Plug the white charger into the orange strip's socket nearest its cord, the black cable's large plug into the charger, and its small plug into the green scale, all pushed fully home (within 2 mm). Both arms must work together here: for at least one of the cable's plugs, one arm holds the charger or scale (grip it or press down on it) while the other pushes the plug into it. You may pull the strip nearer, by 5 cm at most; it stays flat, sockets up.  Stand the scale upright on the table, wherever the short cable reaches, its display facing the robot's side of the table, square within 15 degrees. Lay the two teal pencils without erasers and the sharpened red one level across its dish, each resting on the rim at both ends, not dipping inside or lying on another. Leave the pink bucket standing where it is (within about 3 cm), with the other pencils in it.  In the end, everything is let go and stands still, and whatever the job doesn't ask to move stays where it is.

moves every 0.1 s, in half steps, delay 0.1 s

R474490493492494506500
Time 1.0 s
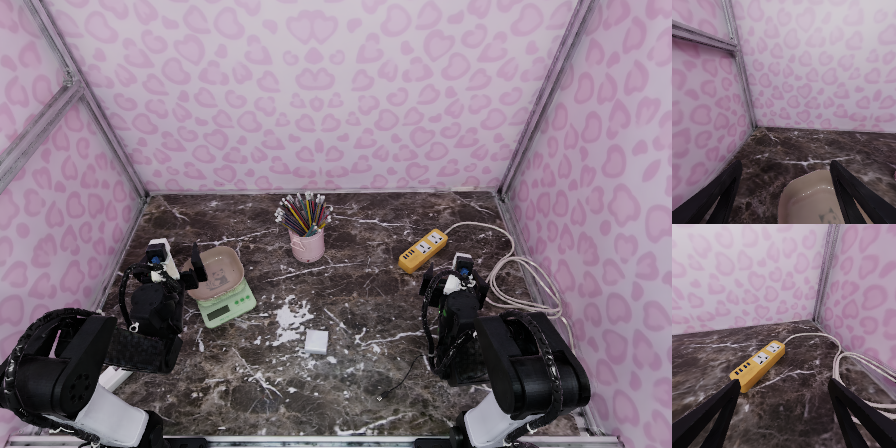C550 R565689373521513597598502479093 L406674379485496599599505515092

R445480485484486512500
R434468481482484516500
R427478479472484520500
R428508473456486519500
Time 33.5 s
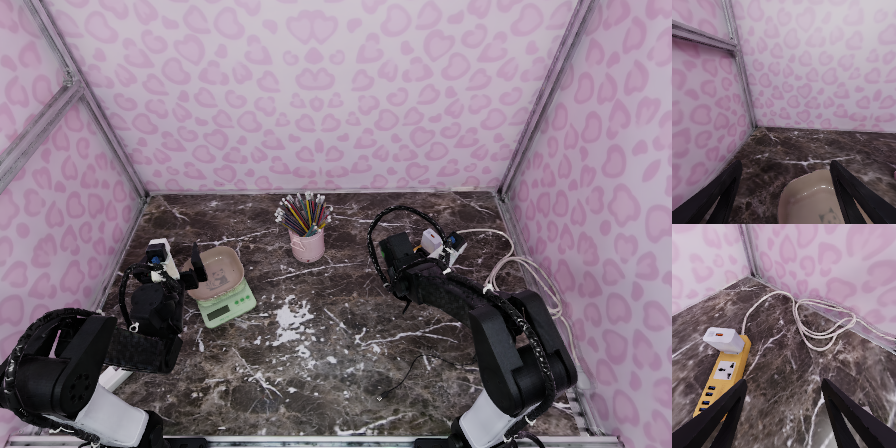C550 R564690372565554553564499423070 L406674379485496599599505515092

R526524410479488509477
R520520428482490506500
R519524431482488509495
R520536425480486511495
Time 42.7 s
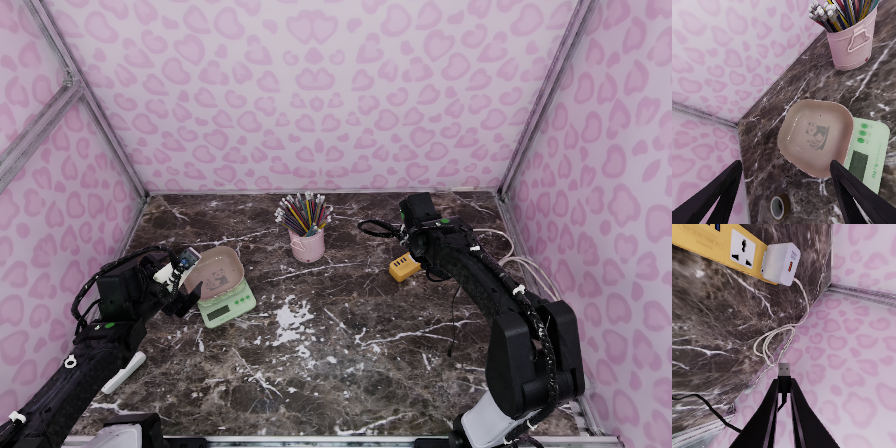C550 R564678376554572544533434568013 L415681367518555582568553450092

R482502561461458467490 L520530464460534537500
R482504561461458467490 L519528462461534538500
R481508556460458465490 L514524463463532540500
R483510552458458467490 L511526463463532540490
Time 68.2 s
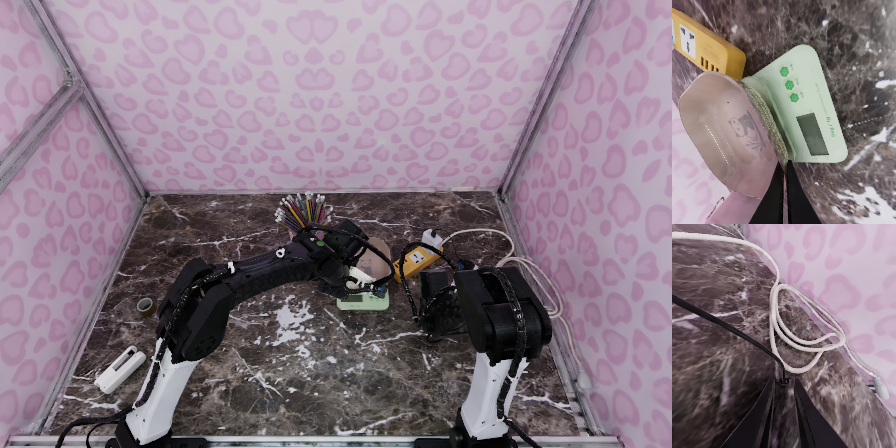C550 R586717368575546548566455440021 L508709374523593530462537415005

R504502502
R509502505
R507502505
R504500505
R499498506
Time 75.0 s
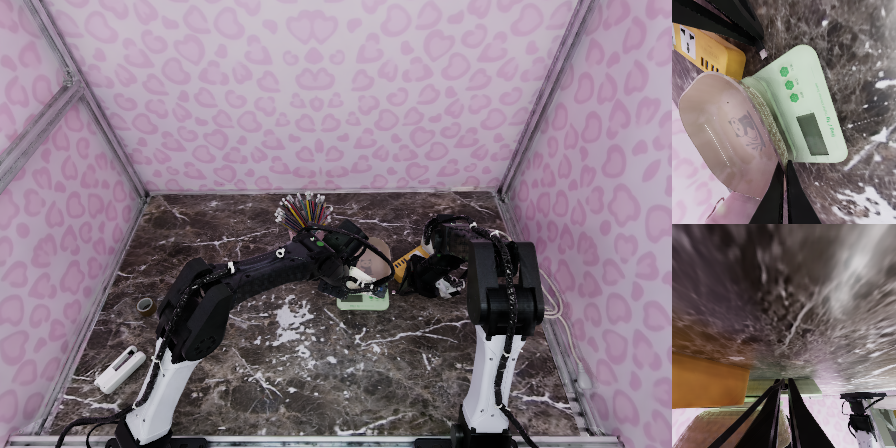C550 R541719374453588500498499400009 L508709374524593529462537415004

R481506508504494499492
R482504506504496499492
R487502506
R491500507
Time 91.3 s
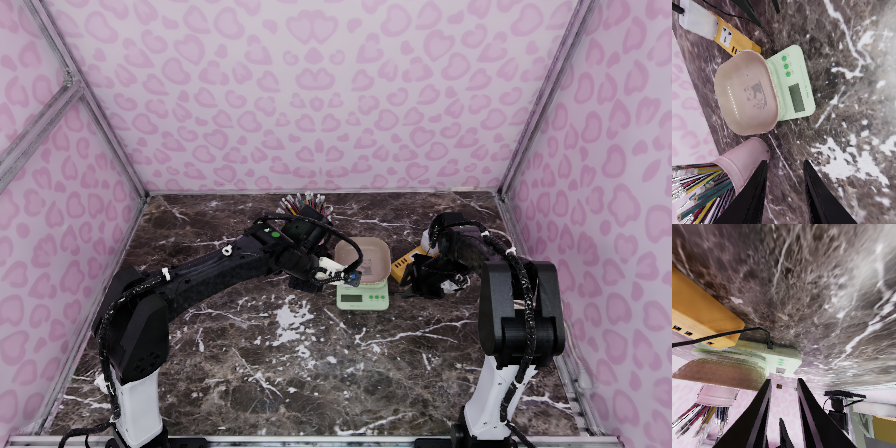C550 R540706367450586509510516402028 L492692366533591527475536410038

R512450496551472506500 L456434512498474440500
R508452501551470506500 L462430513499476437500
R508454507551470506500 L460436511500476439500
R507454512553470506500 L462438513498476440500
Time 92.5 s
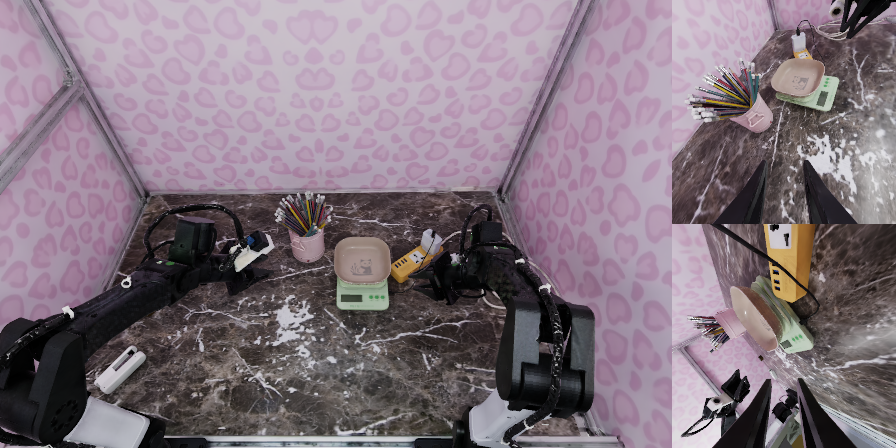C550 R543691367433566534539570440028 L462681370571557541540515410038

R499464511541480506500 L491448517509488460500
R500464510538480506500 L485454517507488461500
R502470509532486505500 L491456515508492471500
R499470508528488503500 L493454513510494474500
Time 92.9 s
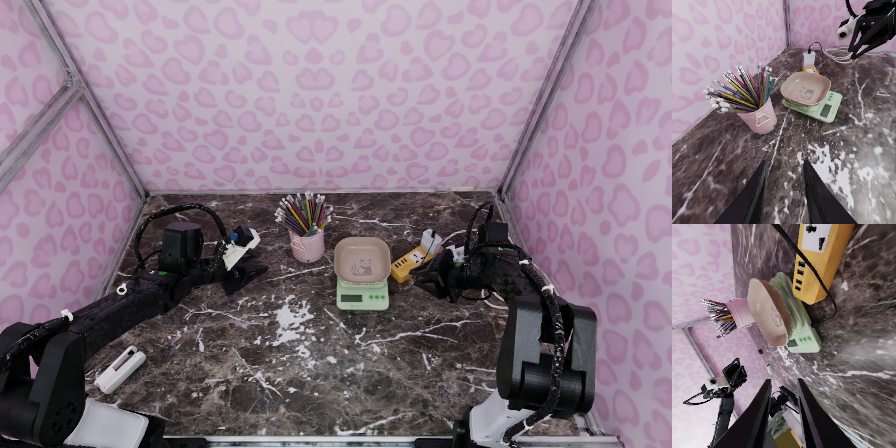C550 R543688368429560537542578454028 L459680372575547546549506413038

R500470510528488503500 L493456511511494476500
R502470509528488503500 L487462510509492475500
R502468509529488505500 L486462511509492475500
R503468510529488505500 L487460513509492475500
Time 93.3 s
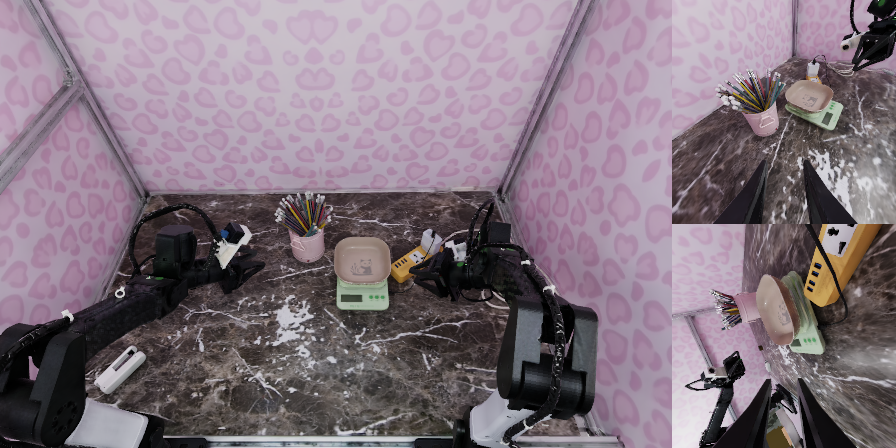C550 R543687368426556538543582464028 L457679373577541549554500416038

R502472509524490504500 L492460509509494480500
R502476509518494504500 L498464507512498486500
R501480507515496503500 L501466504513500490500
R502482509512498503500 L500468503512502493500
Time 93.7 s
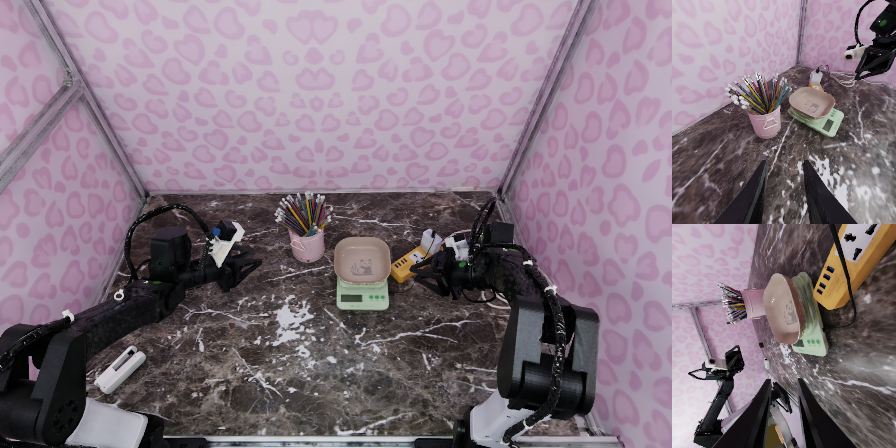C550 R543685368424552538544585471028 L455677375578535552557495418038

R502482509510498503500 L500472503511502494500
R503484508510500503500 L498474501511502494500
R503484508508500501500 L498478501510500497500
R502486506507500502500 L500482500509500498500
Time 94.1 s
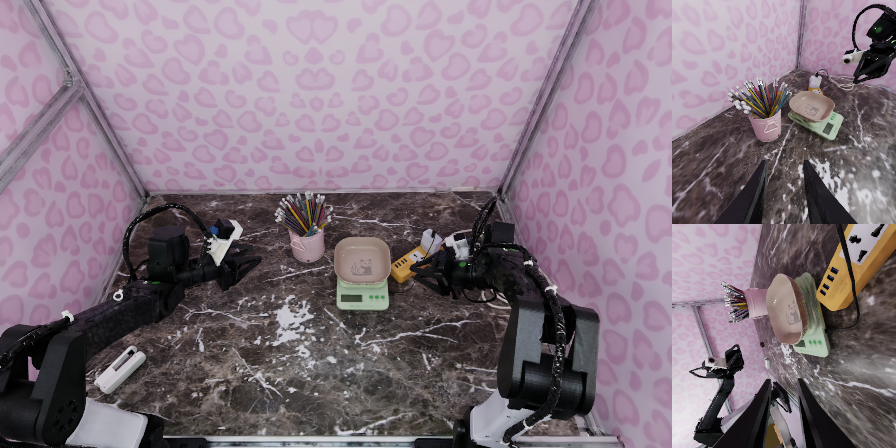C550 R543684369423551539543586473028 L455675375579532553556496417038

R501490504 L500490500
R500492503
R500494503
R500494500 L500506500
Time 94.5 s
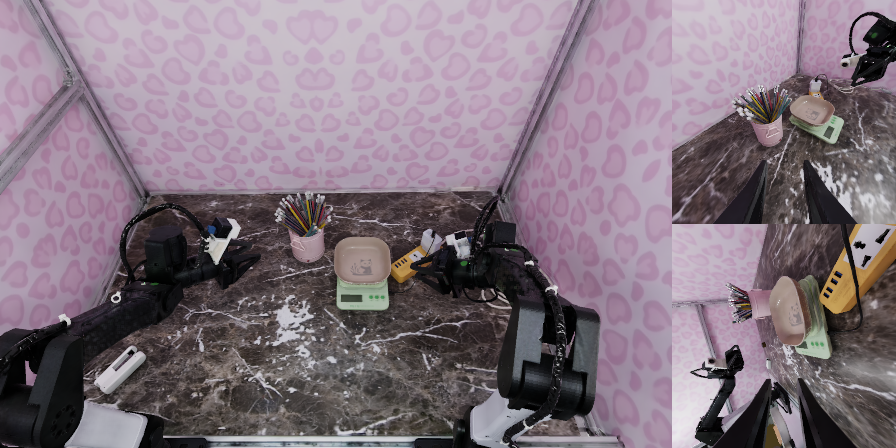C550 R543683369423549540542587475028 L455673375579530553556499417038

R500496500 L500504500
L500504500
hold
hold
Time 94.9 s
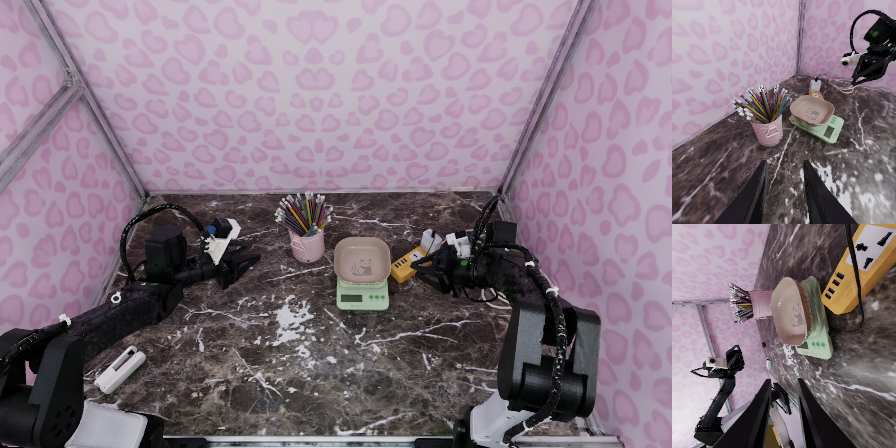C550 R543683369423549540543587476028 L455673375579530553556499417038

L500504500
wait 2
R482492522513492500500
R462482543524482501500
R467482542524484501500
R458486554529480505500
R458492559531478506500
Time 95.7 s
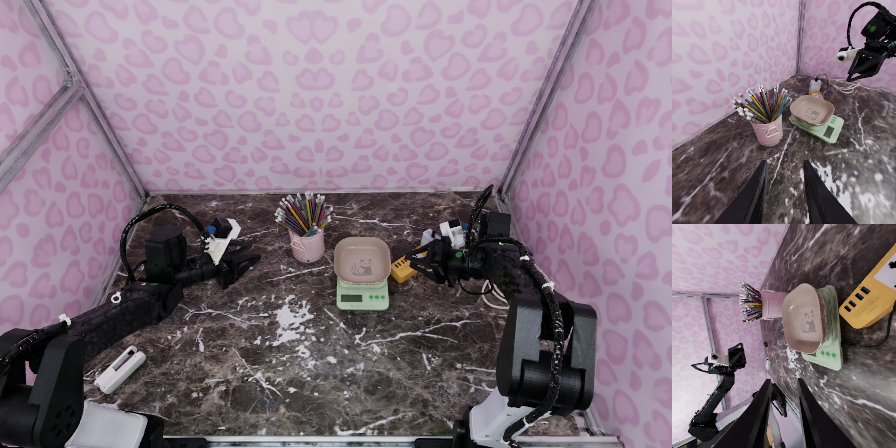C550 R540679374420545541543589487028 L455673375579530553556499417038

R449490574538474506500
R447484581543472506500
R447482578548472506500
R447484578549472507500
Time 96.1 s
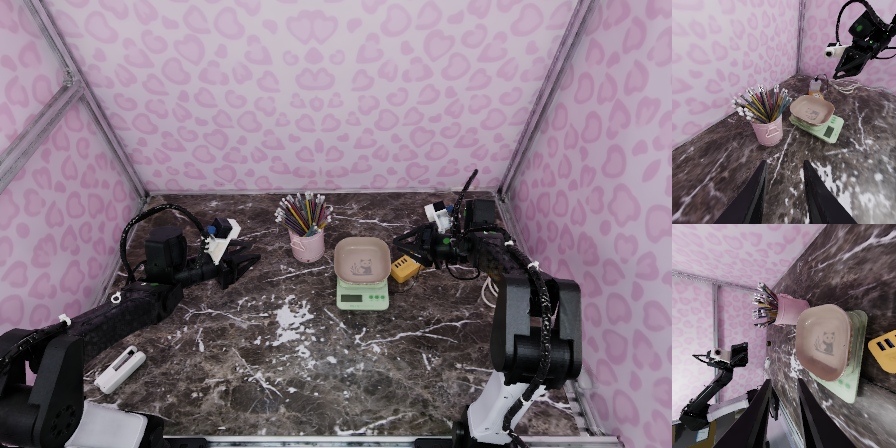C550 R533676384415535538541591508028 L455673375579530553556499417038

R447490575549472507500
R446496573549472507500
R446502571549472507496
R445506566549472507500
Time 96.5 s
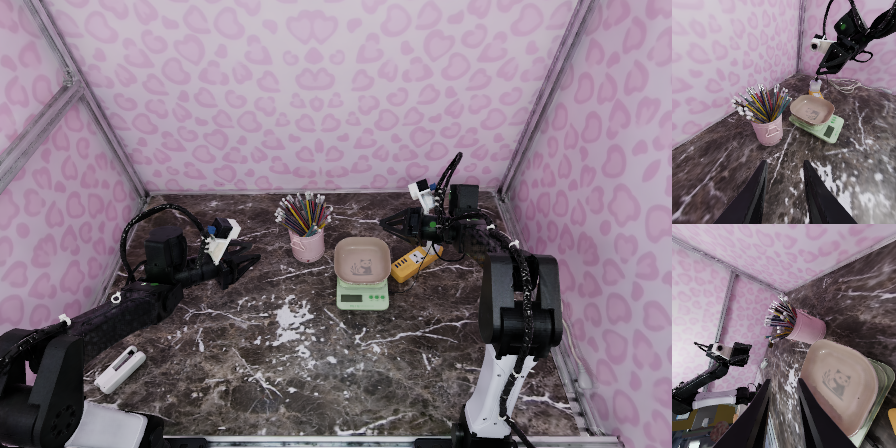C550 R525673396409524533535587534028 L455673375579530553556498417038

R446512563548470506493
R444518562548470506500
R446522561548470506494
R447530555548472506500
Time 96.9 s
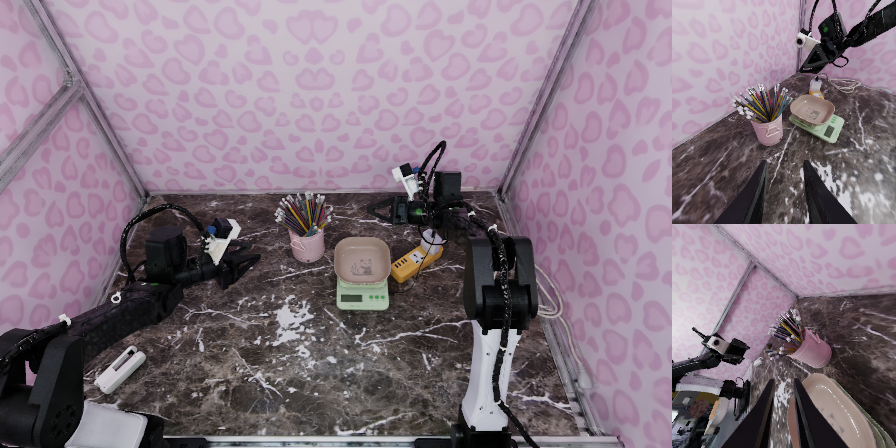C550 R518672406404514524526577558020 L455673375579530553557498418038

R444536555546472507493
R443542553545470505495
R457538536531478504500
R456542522522482503500
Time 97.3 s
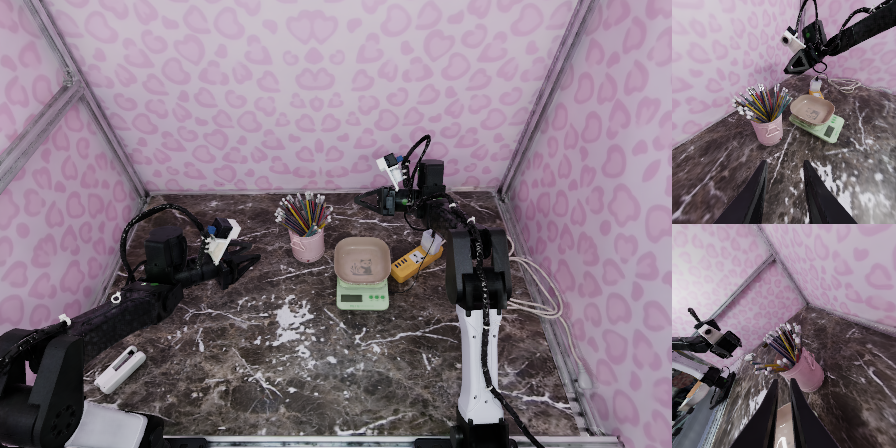C550 R510674416401506513514560578014 L455673375579530553557498418038

R456548509512486503500
R453552514512488503500
R456554512508490501500
R462554507504494499500
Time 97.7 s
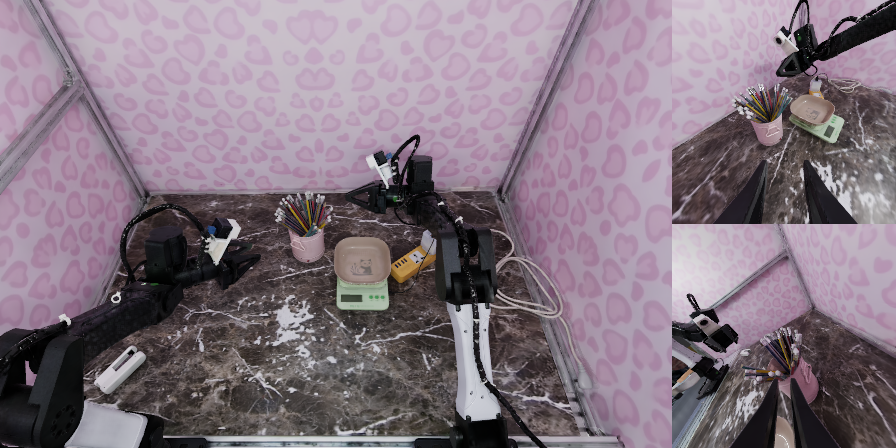C550 R504675418400503506507551585014 L455673375579530553557498418038

R470546504
R473544501
R474546503
R474552503
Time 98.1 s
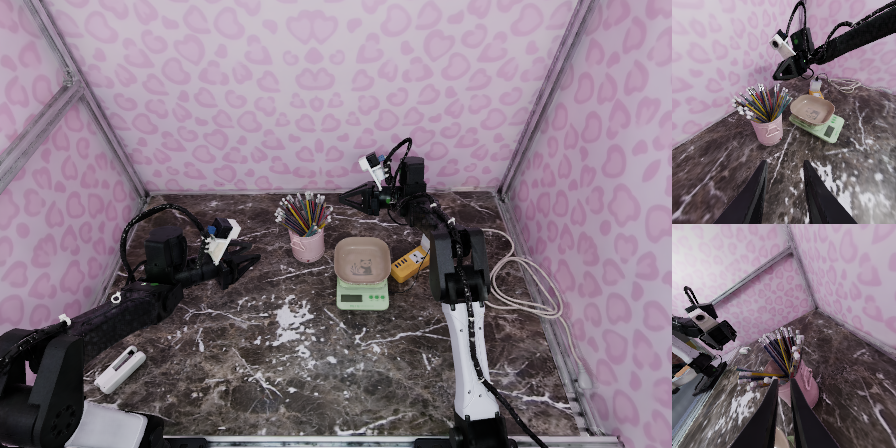C550 R501676418400502504504548588014 L455673375579530553557498418038

R474558503494502499500
R474564503492502499500
R480566503489504499500
R484564505488504497500
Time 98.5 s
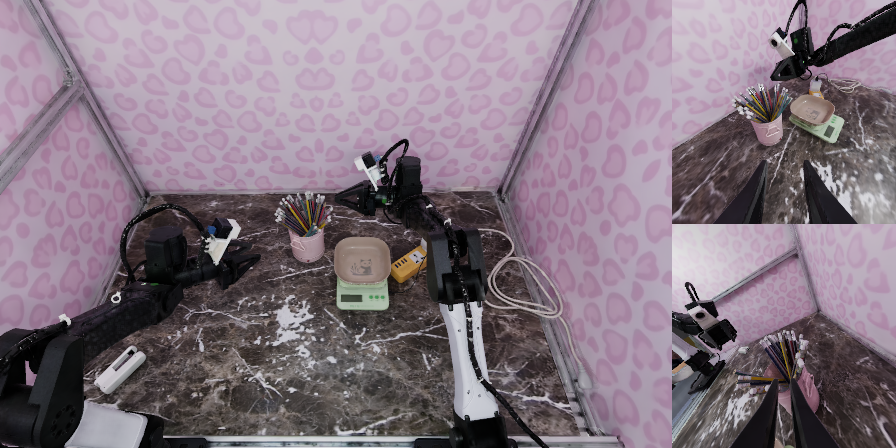C550 R498676418400501502502544590014 L455673375579530553557498418038

R489560506486504496500
R491558507486504496500
R491556507486504496500
R491554507489504496500
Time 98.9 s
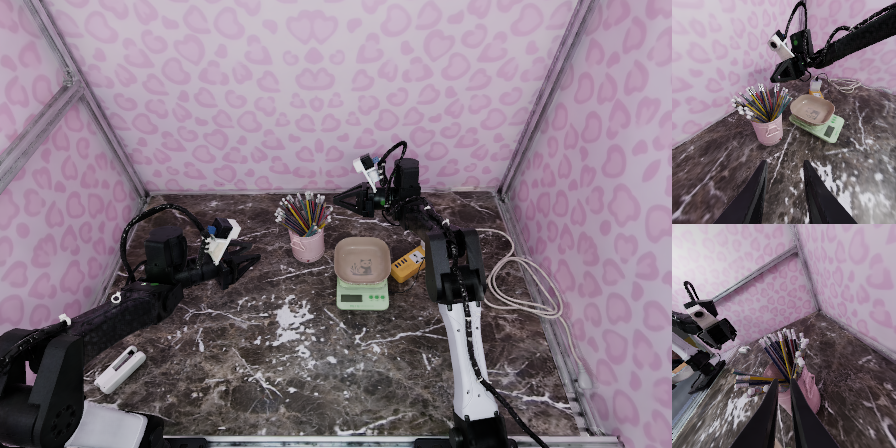C550 R497678417400501502502545589014 L455673375579530553557498418038

R492546506490504497500
R494528502493504498500
R496508501
hold
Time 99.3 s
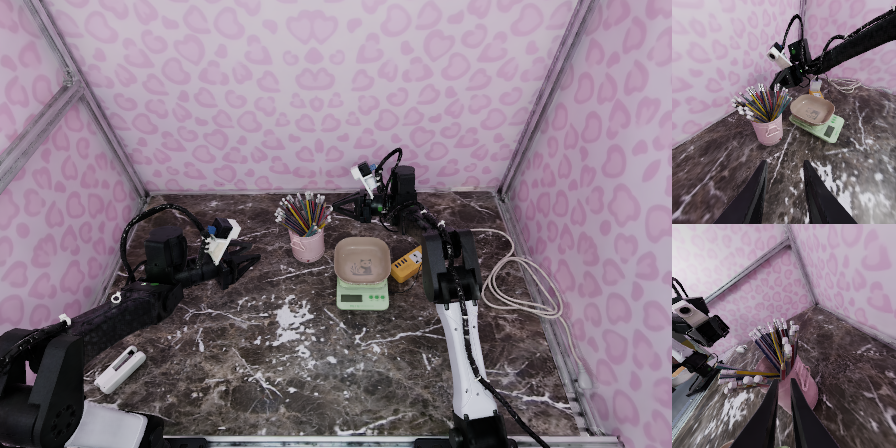C550 R496684418400503503504549587014 L455673375579530553557498418038

hold
R503496498
R502496499
R502492499
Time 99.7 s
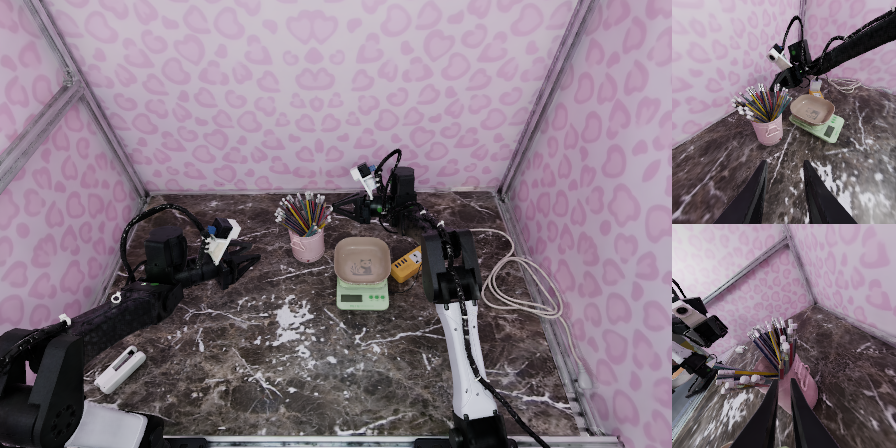C550 R496685418400503504505551586014 L455673375579530553557498418038

R502490499
R502492499
R502492499
R502490499
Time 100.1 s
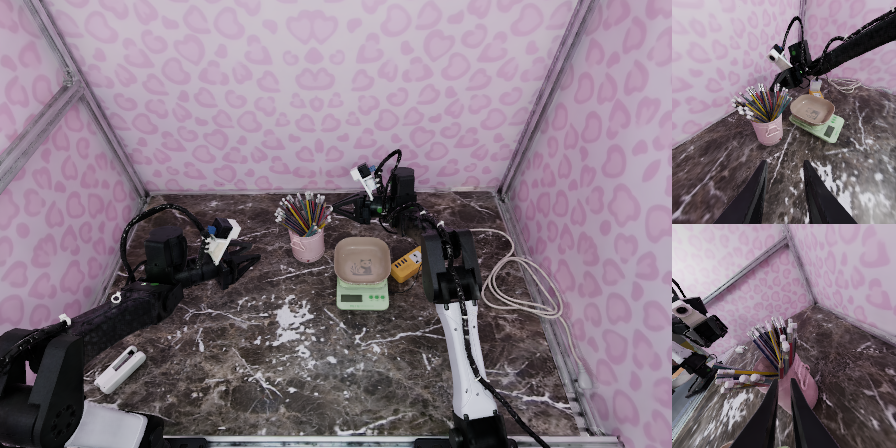C550 R496685418400503504505550586014 L455673375579530553557498418038

R502490499
R493494501
R484498500
R484498500
R480500498
R480504498
R483508498
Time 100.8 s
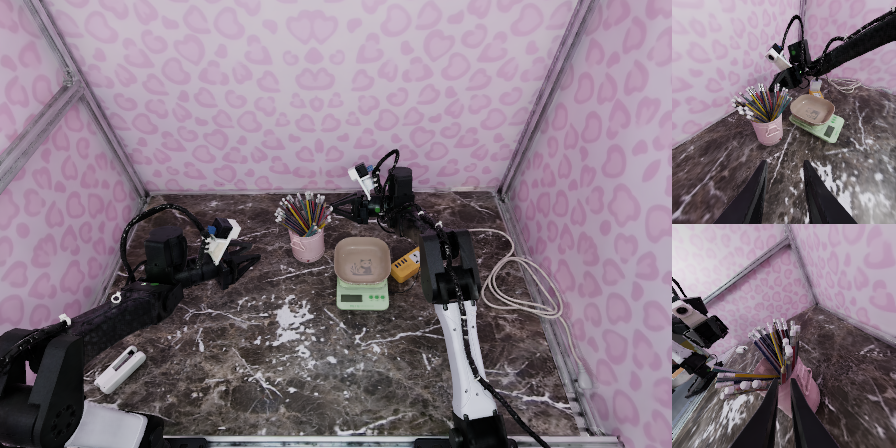C550 R494685418400503503504549587014 L455673375579530553557498418038

R483508498
R480508498
R482506499
R487504500
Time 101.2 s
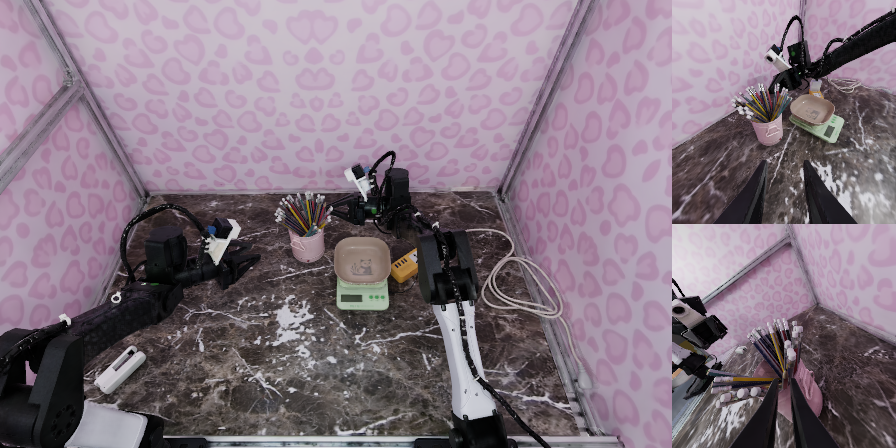C550 R492685417400503503504550587014 L455673375579530553557498418038

R493506501
R497506502
R497506502
R498504504
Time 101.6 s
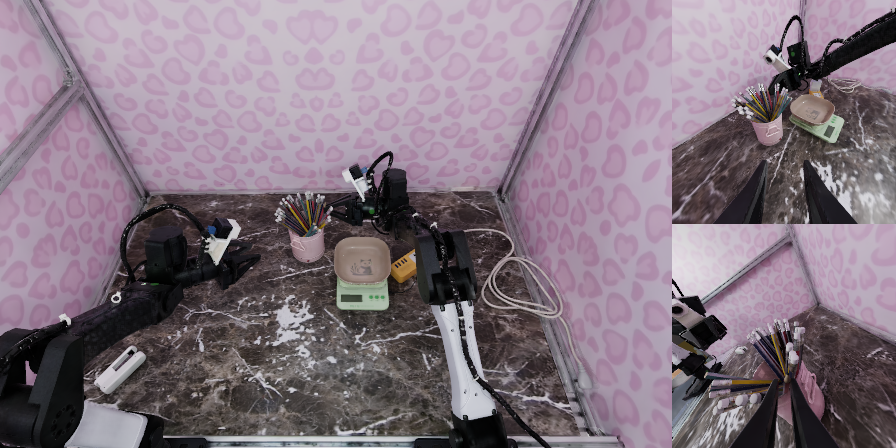C550 R491685417400503503504549587014 L455673375579530553557498418038

R498504501
R498504501
R498504501
R498504501
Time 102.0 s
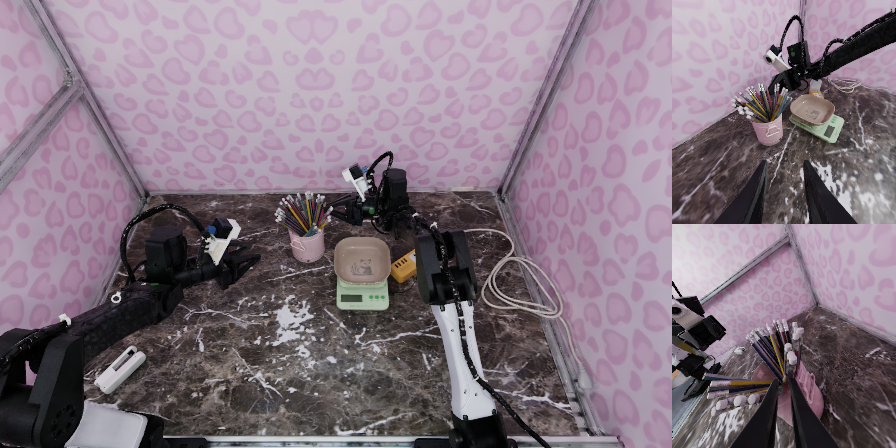C550 R491685417400503504505549587014 L455673375579530553557498418038

R497504500
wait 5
R500504500
R498506501
R498506501
R498506501
R498506501
R498506501
R498506501
hold
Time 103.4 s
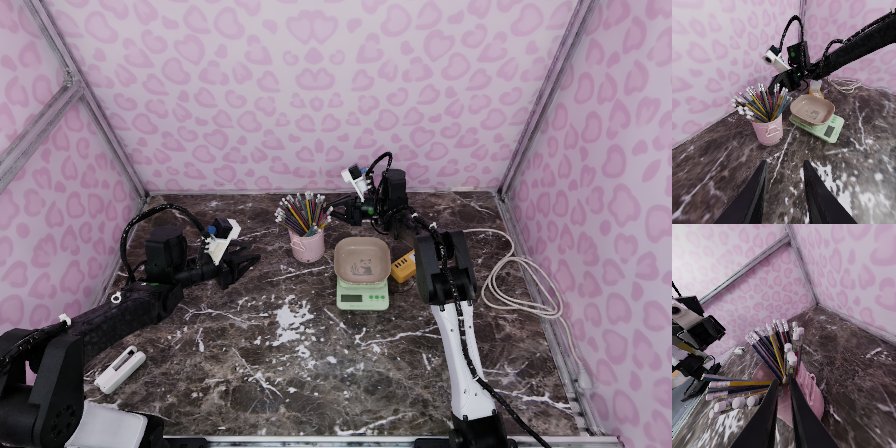C550 R490686417400503504505550587013 L455673375579530553557498418038

hold
R501496502
R500494500
R500494500
R500496500
R500496500
R500496500
R500496500503500500495
R500496500503500500495
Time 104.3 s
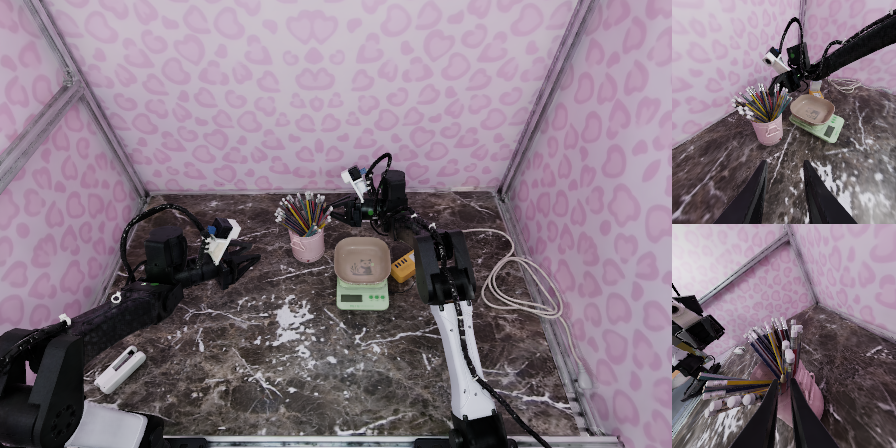C550 R490686417400503504505550587011 L455673375579530553557498418038

R500496500501500502495
R500498500500500500495
R502498499500500500495
R502500499
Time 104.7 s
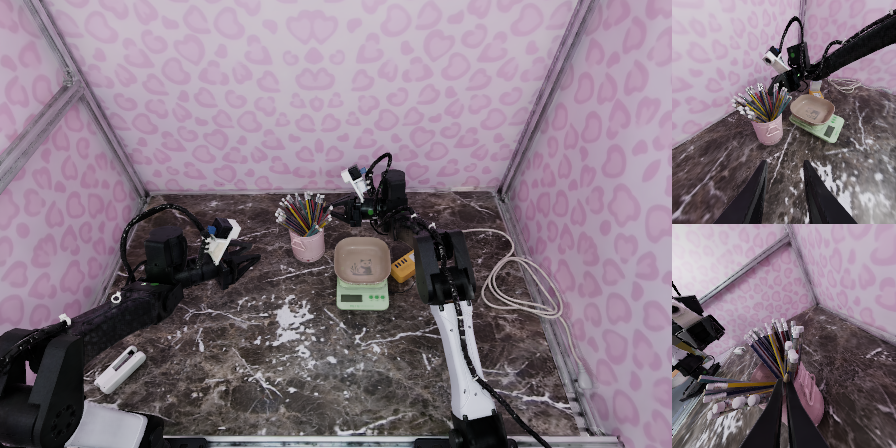C550 R490686417400503504505549587005 L455673375579530553557498418038

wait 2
R503484500500500500506
R504468502
R509462505
R513454510
R516454510
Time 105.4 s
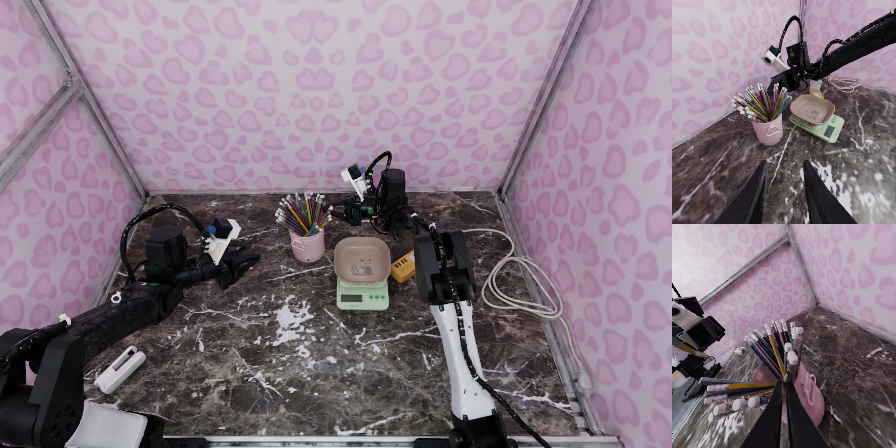C550 R490685418400503504505550586005 L455673375579530553557498418038

R515456509
R517460509
R519462508
R521458514
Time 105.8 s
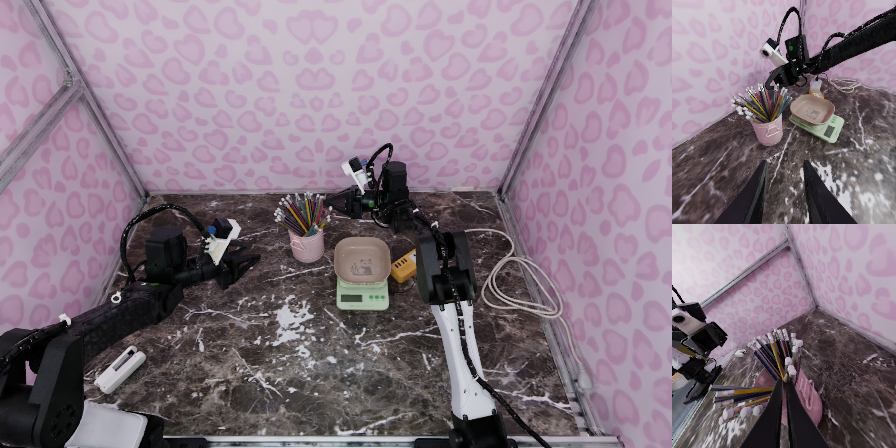C550 R491680420400503504505550587005 L455673375579530553557498418038

R525456521497498500500
R523454520493510495500
R520468515486520488500
R516484510478530482500
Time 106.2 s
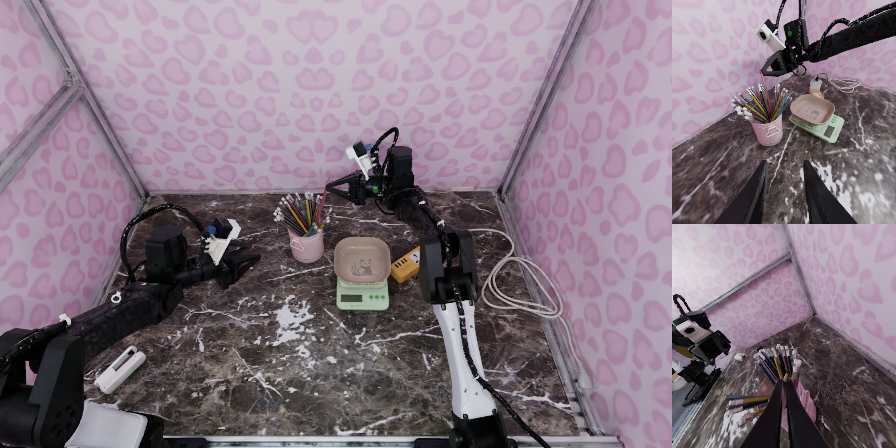C550 R493672423400503506507548588005 L455673375579530553557498418038

R513464510481536479500
R514440512488540479500
R516432513493542478500
R522418521494540479500
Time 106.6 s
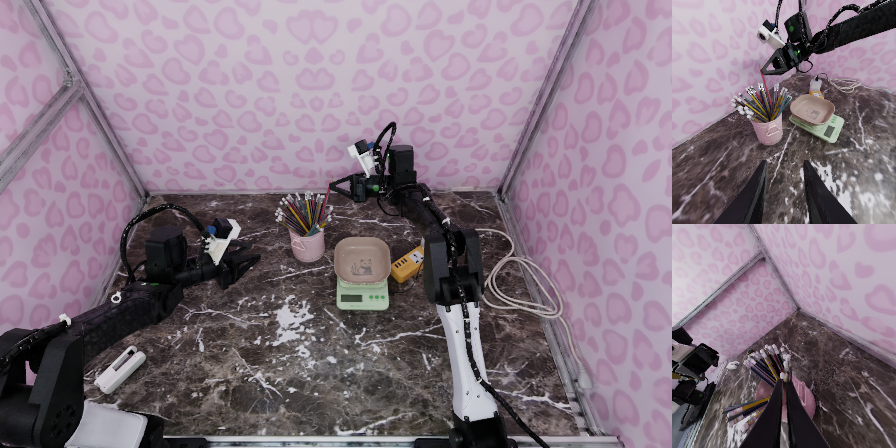C550 R495670426404516525529555578005 L455673375579530553557498418038

R530412525494538482500
R539406530494534487500
R546400530497530490500
R536422517498522494500
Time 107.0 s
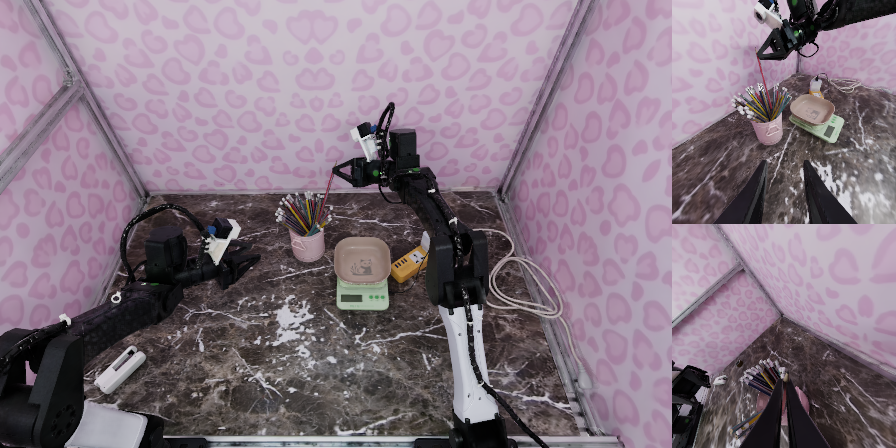C550 R497660430410523537544554572005 L455673375579530553557498418038

R528460506496514498500
R521508501488508497500
R516512498489506499500
R514498499494504499500
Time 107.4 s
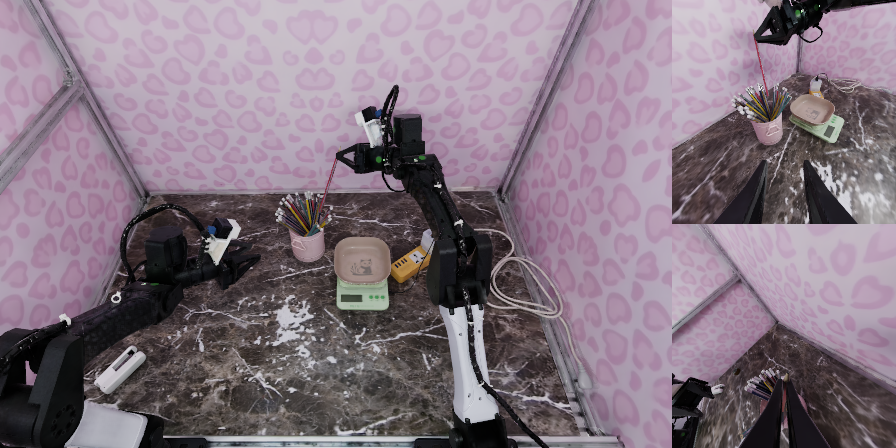C550 R499653432413524543549552570005 L455673375579530553557498418038

R512494498
R512492498
R509490498
R505488496
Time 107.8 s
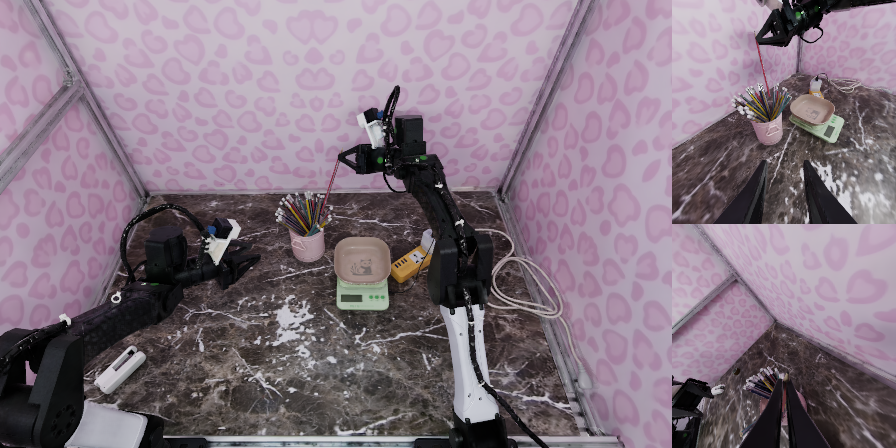C550 R501654433414526544550554568005 L455673375579530553557498418038

R499486496
R498486494
R498486494
R498488497
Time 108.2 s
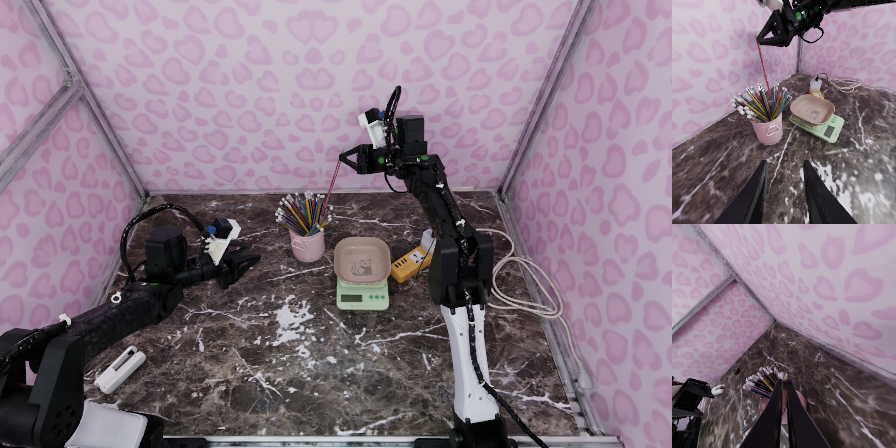C550 R501654432414526544550554567005 L455673375579530553557498418038

R497490500
R497496500
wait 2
R521502519491512502500
R541508536482526504500
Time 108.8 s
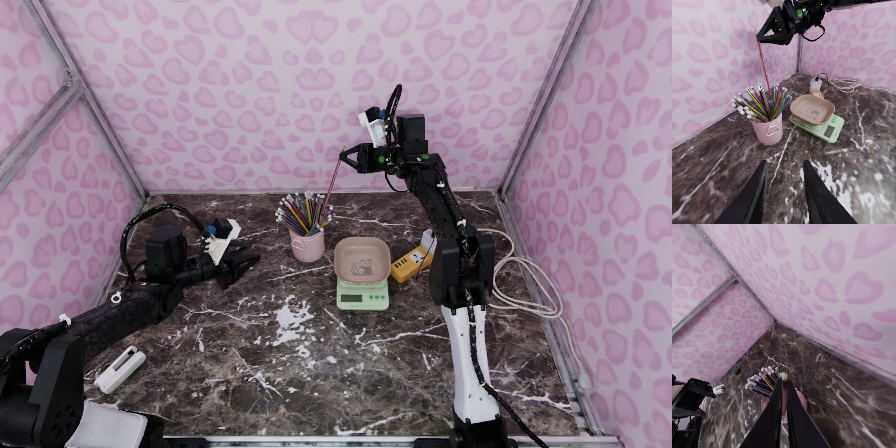C550 R501653432414526544550554567005 L455673375579530553557498418038

R557514546474536506500
R571530554468544505500
R570536544464546506500
R567538533461546505500
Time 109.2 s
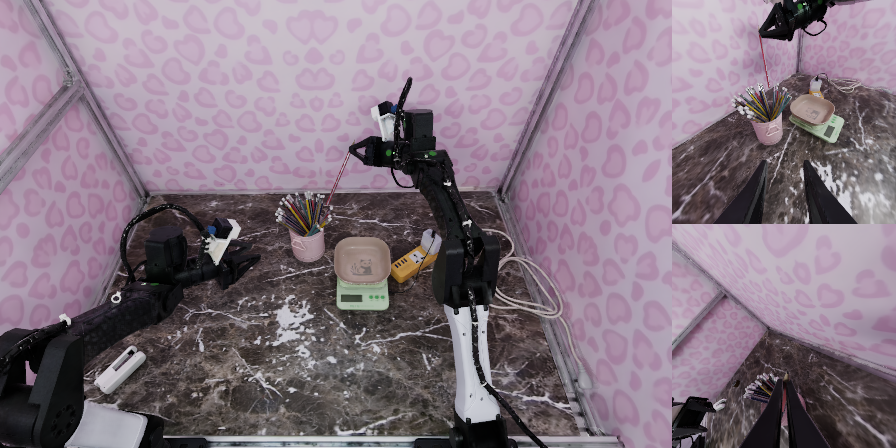C550 R509651437421528555559561554005 L455673375579530553557498418038

R560542521461548508500
R557540511461548508500
R553536499463548509500
R549526494469548506500
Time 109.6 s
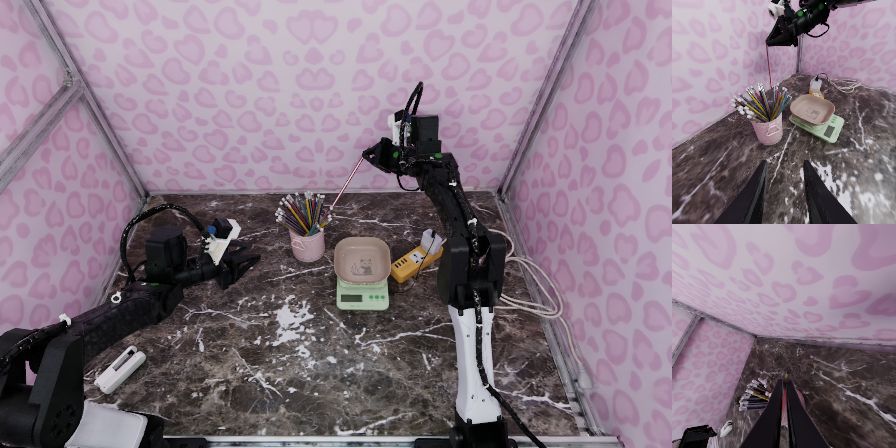C550 R518659440435540565566571522005 L455673375579530553557498418038

R546530484469548506500
R541532481471548505500
R539538475471548505500
R535540470471548505500
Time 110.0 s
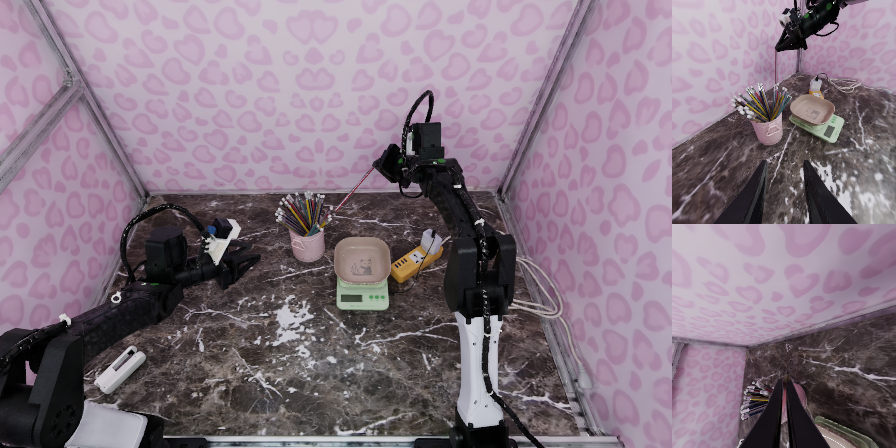C550 R524663436448550569567574497005 L455673375579530553557498418038

R531542465469546506500
R530540461471546505500
R533540458469546506500
R535544454468548505500
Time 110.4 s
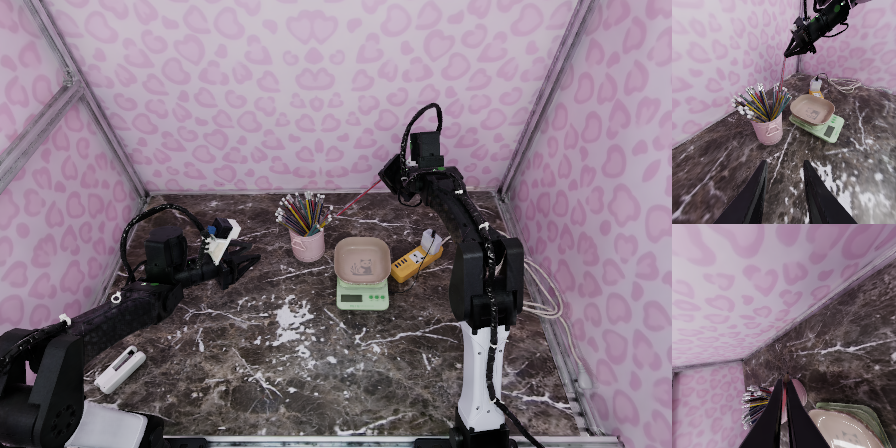C550 R529669429462560571562573471005 L455673375579530553557498418038

R534544453465548505500
R530546448464548503500
R525546445462548504500
R523548439461550503500
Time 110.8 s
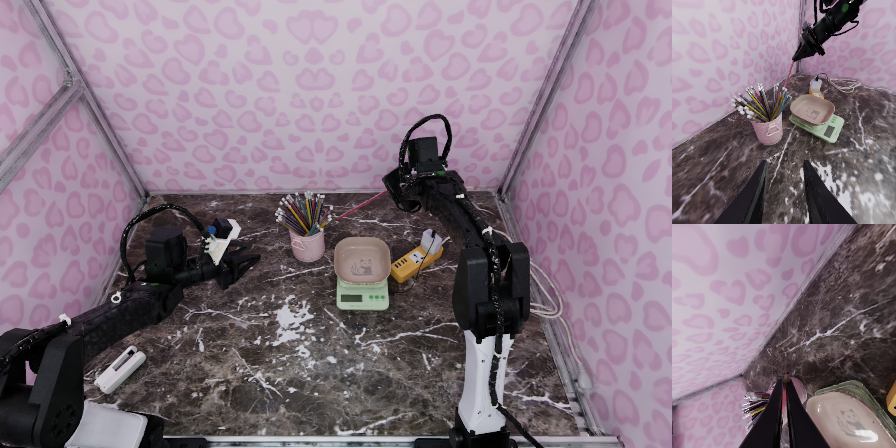C550 R534672423475569568550569448005 L455673375579530553557498418038

R520542438462550504500
R517538435461550503500
R513538433461550503500
R512538432460550504500
